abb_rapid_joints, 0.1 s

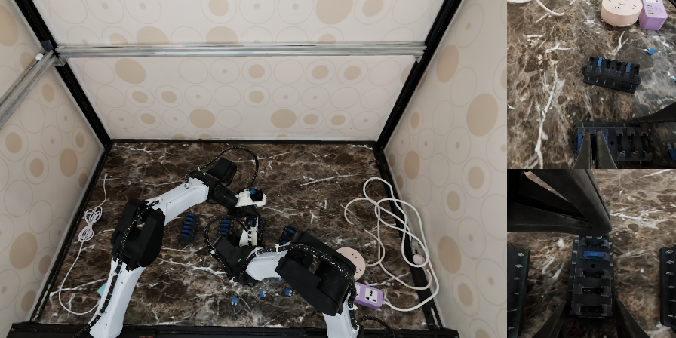R joints 55 111 52 -8 47 56, 313 -74 25, 75 -19 -63, -22 -97 4, 46. L joints -33 139 111 -40 48 62, 380 -88 69, -20 -76 -62, -97 25 0, 4. Camera -100 -74 929, 62 -1 -79, -2 -100 -1
T_ROB_R: MoveAbsJ [55.0,110.7,52.3,-7.7,46.5,55.9], vmax, fine, tool0;
T_ROB_R: g_MoveTo 46.5;
T_ROB_L: MoveAbsJ [-32.6,139.3,110.7,-40.3,48.3,62.4], vmax, fine, tool0;
T_ROB_L: g_MoveTo 4.1;

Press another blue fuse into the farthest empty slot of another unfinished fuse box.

T_ROB_R: g_MoveTo 40.2;
T_ROB_L: MoveAbsJ [-32.7,142.0,112.9,-41.5,48.0,62.3], vmax, fine, tool0;
T_ROB_L: g_MoveTo 0.0;
